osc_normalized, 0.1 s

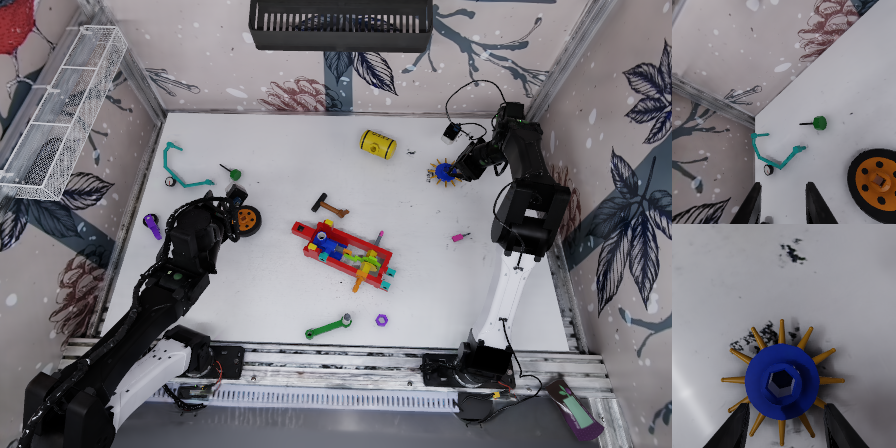R 521 -321 52, 29 41 -86, 81 -58 -1, 50. L 319 270 192, 94 12 -31, -14 -69 -70, 28. Camera -100 -22 908, 45 3 -89, 4 -100 -1

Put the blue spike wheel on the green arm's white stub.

[0.006, 0.006, -0.016, 0.000, 0.000, 0.000, -0.08, 0.000, 0.000, 0.000, 0.000, 0.000, 0.000, 0.40]
